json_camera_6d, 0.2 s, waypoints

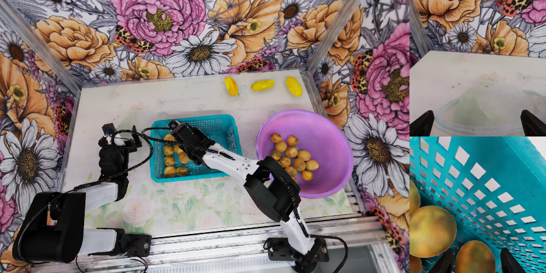R -55 0 868, -14 -27 95, 68 -73 -11, 52. L -319 -21 793, -20 -76 61, 98 -20 7, 93. Camera 822, -1 -42 -91
{"right": {"position": [-0.055, 0.000, 0.868], "rotation": [-0.720, -0.633, -0.285, 0.680, -0.725, -0.108], "gripper": 0.052}, "left": {"position": [-0.319, -0.021, 0.793], "rotation": [-0.074, -0.614, -0.786, 0.977, -0.204, 0.067], "gripper": 0.093}}

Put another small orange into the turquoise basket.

{"right": {"position": [-0.049, 0.003, 0.843], "rotation": [-0.723, -0.633, -0.276, 0.677, -0.729, -0.103], "gripper": 0.051}, "left": {"position": [-0.319, -0.021, 0.793], "rotation": [-0.074, -0.614, -0.786, 0.977, -0.204, 0.067], "gripper": 0.093}}
